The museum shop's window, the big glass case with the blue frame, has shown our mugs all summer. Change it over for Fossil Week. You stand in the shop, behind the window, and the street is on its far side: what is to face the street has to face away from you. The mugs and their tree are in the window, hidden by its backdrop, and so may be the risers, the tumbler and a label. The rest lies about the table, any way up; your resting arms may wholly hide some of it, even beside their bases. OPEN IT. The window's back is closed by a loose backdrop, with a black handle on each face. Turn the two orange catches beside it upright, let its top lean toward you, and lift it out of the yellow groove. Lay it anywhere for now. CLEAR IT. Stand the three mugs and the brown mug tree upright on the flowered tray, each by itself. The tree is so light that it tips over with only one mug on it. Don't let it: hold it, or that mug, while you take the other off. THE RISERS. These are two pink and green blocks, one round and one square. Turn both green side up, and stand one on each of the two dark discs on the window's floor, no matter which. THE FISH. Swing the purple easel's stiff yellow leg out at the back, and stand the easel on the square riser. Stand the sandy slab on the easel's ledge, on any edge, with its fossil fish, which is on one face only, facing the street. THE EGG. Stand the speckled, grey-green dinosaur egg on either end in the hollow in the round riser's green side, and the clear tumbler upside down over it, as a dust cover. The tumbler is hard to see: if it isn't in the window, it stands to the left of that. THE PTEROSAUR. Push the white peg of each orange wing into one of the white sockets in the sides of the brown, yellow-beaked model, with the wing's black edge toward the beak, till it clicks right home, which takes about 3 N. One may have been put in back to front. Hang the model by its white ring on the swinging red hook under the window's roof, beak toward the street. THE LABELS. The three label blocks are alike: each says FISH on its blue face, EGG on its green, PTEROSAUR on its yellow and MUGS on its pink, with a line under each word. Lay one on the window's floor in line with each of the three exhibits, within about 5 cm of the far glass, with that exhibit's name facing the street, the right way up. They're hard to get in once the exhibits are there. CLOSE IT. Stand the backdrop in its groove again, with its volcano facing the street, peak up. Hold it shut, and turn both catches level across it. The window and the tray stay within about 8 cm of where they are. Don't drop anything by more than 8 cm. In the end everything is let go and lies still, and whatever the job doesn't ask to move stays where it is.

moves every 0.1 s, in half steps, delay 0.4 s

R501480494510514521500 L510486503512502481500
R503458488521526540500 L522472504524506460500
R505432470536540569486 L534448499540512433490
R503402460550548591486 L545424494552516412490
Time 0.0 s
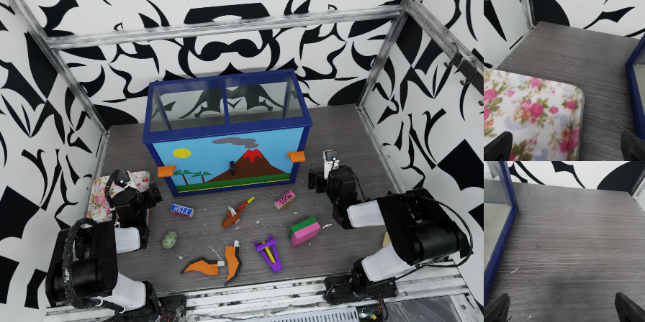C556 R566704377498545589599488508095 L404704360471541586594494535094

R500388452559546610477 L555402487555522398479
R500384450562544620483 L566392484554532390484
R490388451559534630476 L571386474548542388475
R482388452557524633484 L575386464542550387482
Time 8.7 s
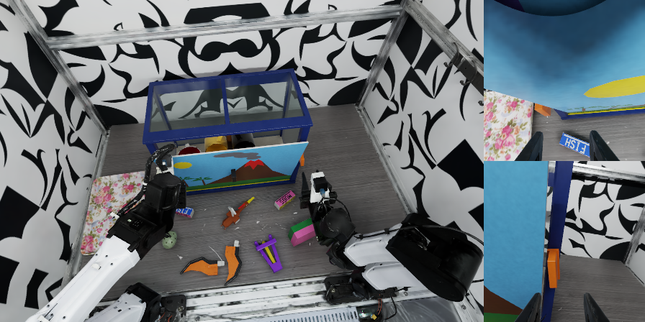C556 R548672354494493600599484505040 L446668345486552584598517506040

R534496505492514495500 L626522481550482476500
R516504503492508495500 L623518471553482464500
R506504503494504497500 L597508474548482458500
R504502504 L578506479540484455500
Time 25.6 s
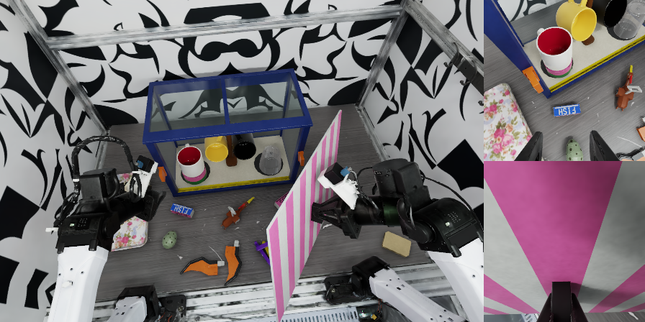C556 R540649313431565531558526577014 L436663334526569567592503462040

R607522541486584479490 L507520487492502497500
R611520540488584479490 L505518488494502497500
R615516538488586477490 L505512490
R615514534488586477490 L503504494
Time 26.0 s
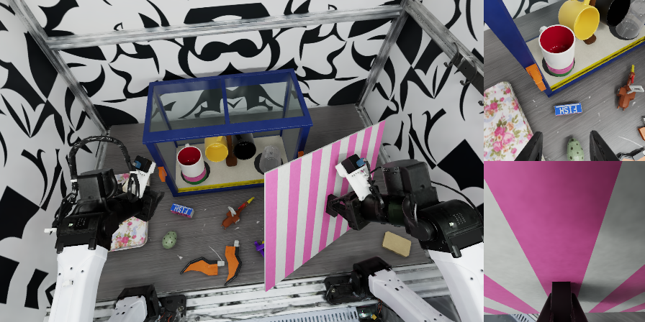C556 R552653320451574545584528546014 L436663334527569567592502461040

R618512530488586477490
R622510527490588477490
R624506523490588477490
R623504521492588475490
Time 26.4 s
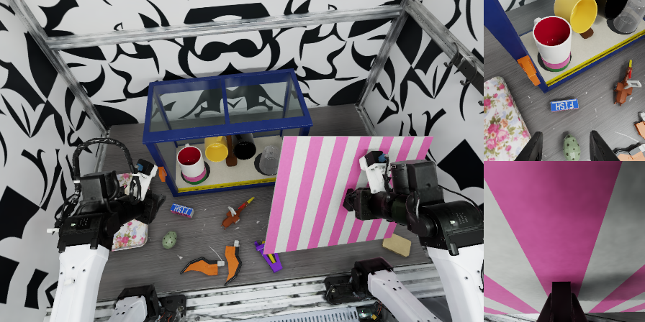C556 R566656325476580554597524508014 L436666332528571565592500460040

R625502519494588475490
R623502517494588475490
R625498517496590474490
R622498525498590474490
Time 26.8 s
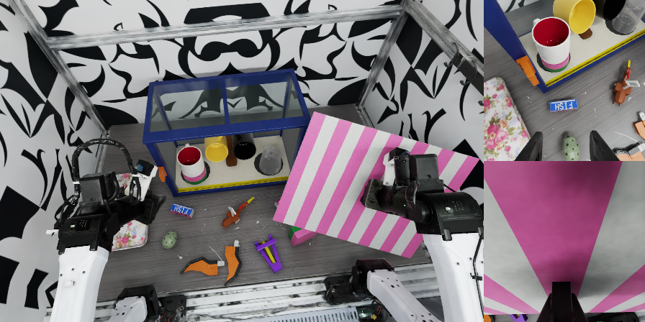C556 R580658329502585553593518468014 L437666332528571565592500460040

R620500530500592472490
R621506539500592472490
R620510547501592470490
R617514558503586468490
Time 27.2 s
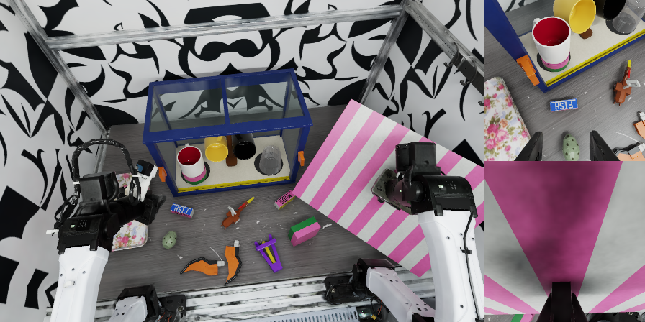C556 R594662332525588541574509434014 L437666332528571565592500460040

R613512568503580464490
R601508583504566458490
R595502591502556454490
R582488601503542448490
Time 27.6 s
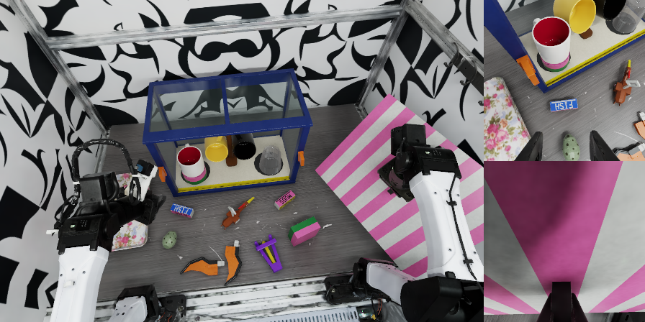C556 R607668341543588521542501409014 L437666332528571565592500460040

R573474609503534442490
R556460617503522438490
R544454620504514436490
R533456609503506438490
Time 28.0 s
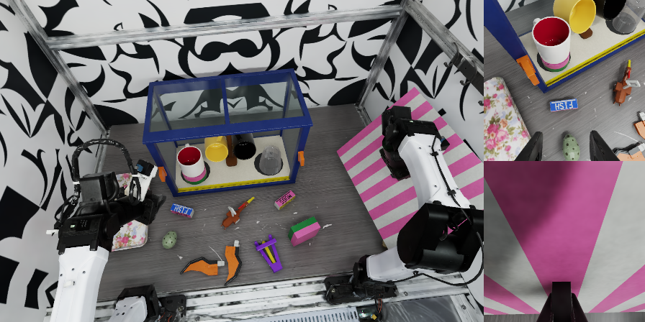C556 R618674358555583508516498401014 L437666332528571565592500460040

R527460601501504442490
R540474576500504450490
R555484561498504458490
R580506525493504469490
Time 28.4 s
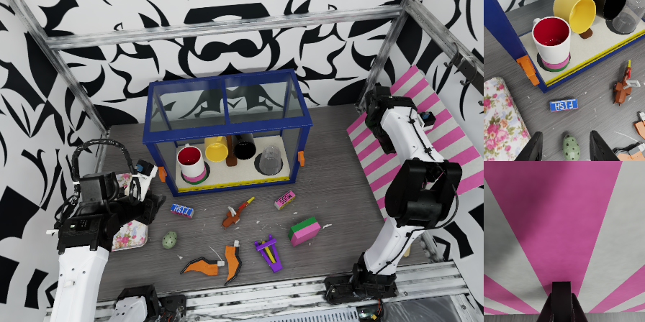C556 R620673382570571510511503401014 L436666332528571565592500460040

R596518506490504479490
R601524489487508483490
R590530480485508487490
R556522485485504487490
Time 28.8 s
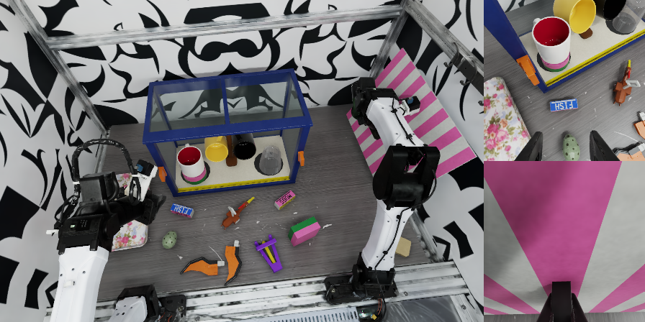C556 R621674396576563516515506401014 L436666332528571565592500460040

R533516487485502487490
R517510489485502487490
R517508485485504487490
R517508483485504487490
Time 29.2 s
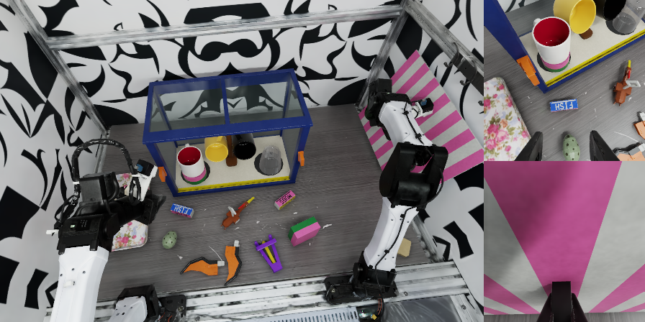C556 R634677395577563513511507401014 L436666332528571565592500460040

R517506483485504487490
R517506483485506487490
R517500483487506487490
R516494483491506487490
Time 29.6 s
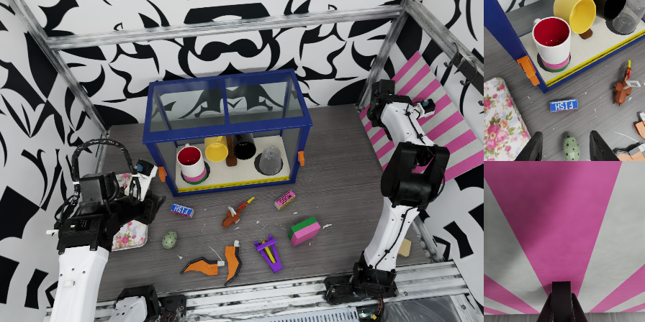C556 R634678396576563514513507401014 L436666332528571565592500460040

R511486487495504490490
R507486491499504492490
R503490492
R500494496
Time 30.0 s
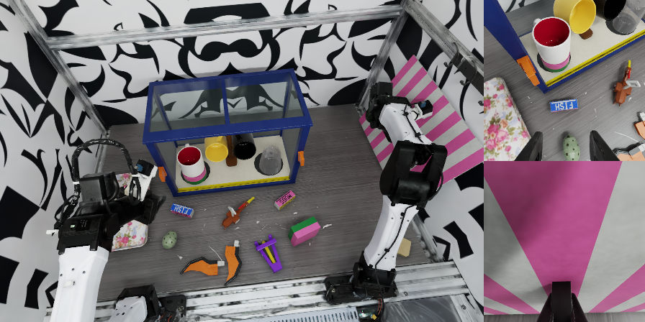C556 R635680395578562511512501401014 L436666332528571565592500460040

R500496498
hold
hold
hold
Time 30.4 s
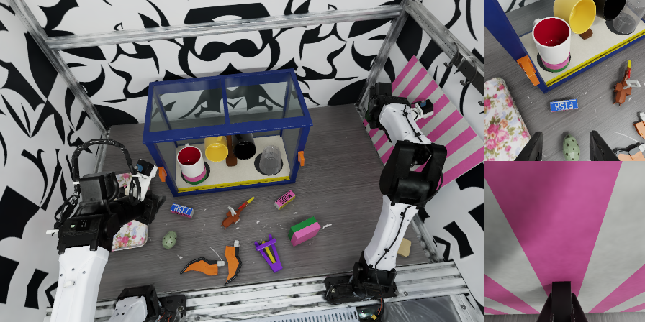C556 R636679394581559508511499401014 L436666332528571565592500460040

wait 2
R498496500
R498496500
R500496500
R500496500
R500500500
R498504502
R498512502
R500516504
R503516506506500505490
R505516506503498506490
R509514507501498512490
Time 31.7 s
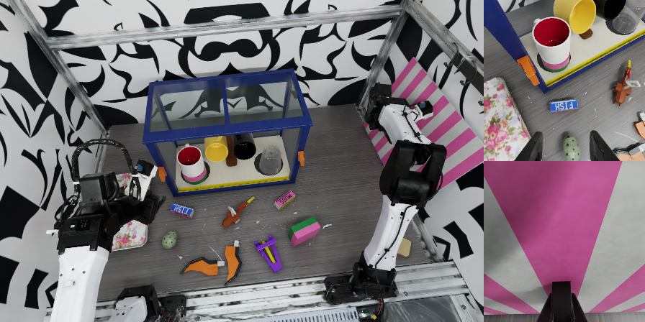C556 R636681393581559507511498401014 L436666332528571565592500460040

R513516507501496516490
R515514507500496518490
R511514509498496518490
R505512512501496514490
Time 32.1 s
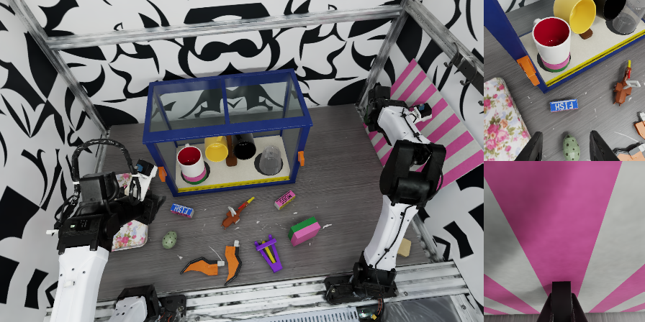C556 R636682393580559508510500401014 L436666332528571565592500460040

R503512510501498510490
R505514510501498510490
R505514510501498508490
R505514510501498508490
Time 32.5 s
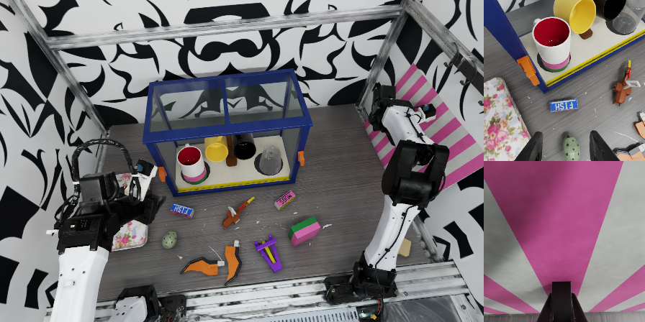C556 R638682393578562508511500401014 L436666332528571565592500460040

R505514510499498508490
R505514508499498506490
R507514509
R505514506
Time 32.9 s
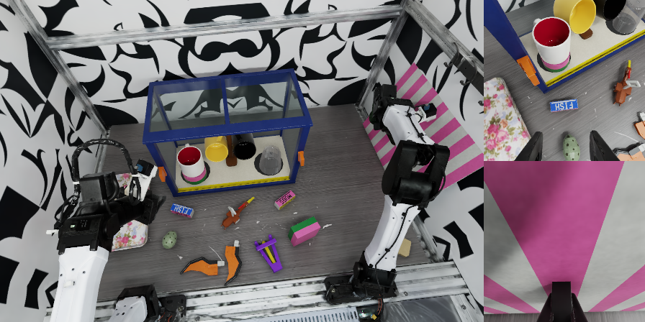C556 R638682393577563509511500401014 L436666332528571565592500460040

R505514506
R502512504
R500508500
R496502496
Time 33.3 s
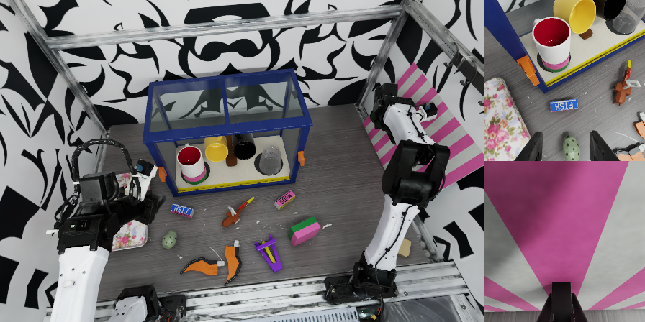C556 R638682394576564509511501401014 L436666332528571565592500460040

R496500496
R496500496
R496500496
R498500496
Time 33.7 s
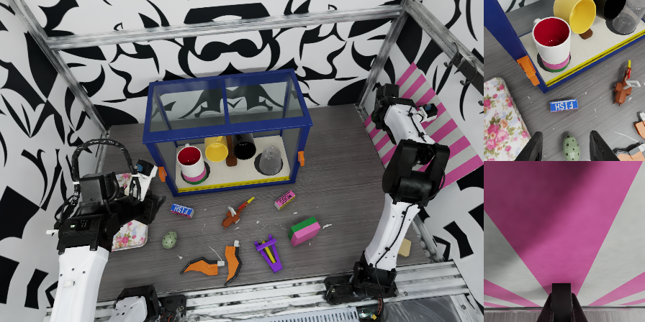C556 R639684395575565510511502401014 L436666332528571565592500460040

R498500496
R498500496
R498500496
R498500496
R498500496
R498500496498500500533 L502512518504494502500
R498500498500500500533 L507526537509486507500
R478486494500502500525 L526556552517478508515
R457474492 L543572564525472508515
R441458489500504500500 L548568576538460503530
R428440492 L543548588552450499523
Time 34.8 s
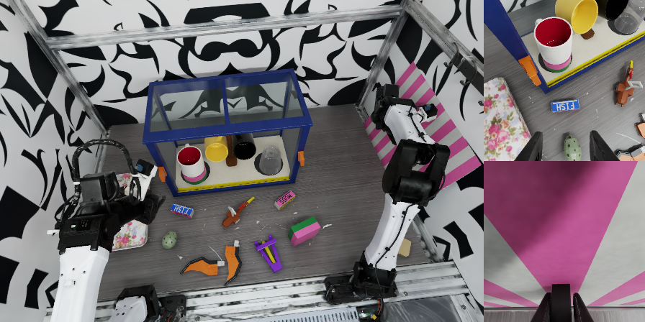C556 R639684394575566509512500401045 L437668333526571566592502461040

R428422498508502497500 L533512607565440490530
R434424494508504495500 L522484616572434480519
R469448489506506495500 L510460615579428473510
R501468490506508495500 L505450603581426467500
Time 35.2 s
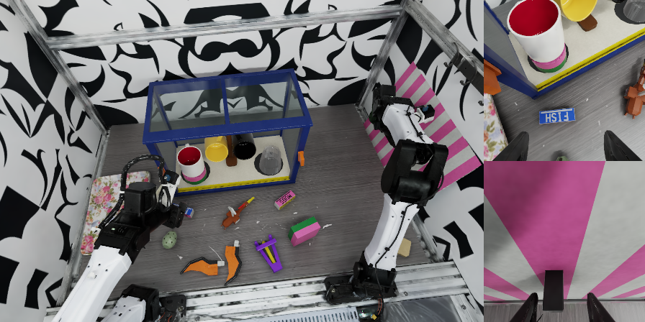C556 R633682393574567507512497401046 L448687338518568572594511466076

R511480489505508494500 L499460578573432464500
R511480491506506495500 L493472560565438464500
R505480494506506495500 L480486571549456472500
R500480496506504495500 L474498586530470483500
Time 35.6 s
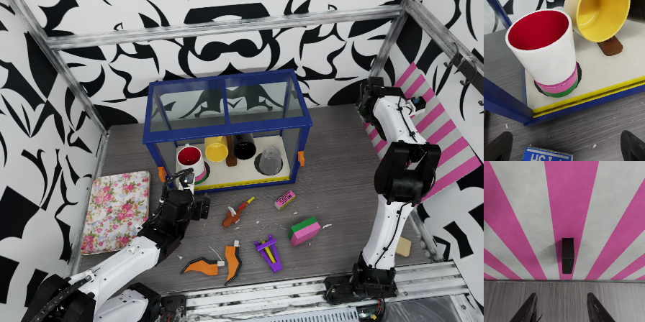C556 R626677394573568509514499401046 L453695352498547588599514495094

R500478496506504495500 L478492586521484488500
R500478496506504495500 L485480579517490489500
R500478496506504495500 L500482546513498493500
R498480496505502494500 L506492525506502497500
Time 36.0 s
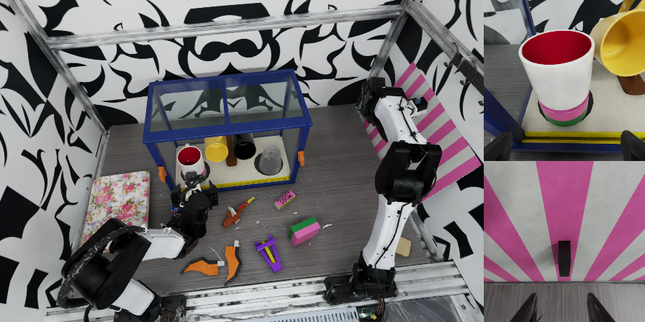C556 R627677394573568508513499401046 L453700362481531593598506518094

R498482496 L509498513
R500488498 L507500511
L505502508
L505502508
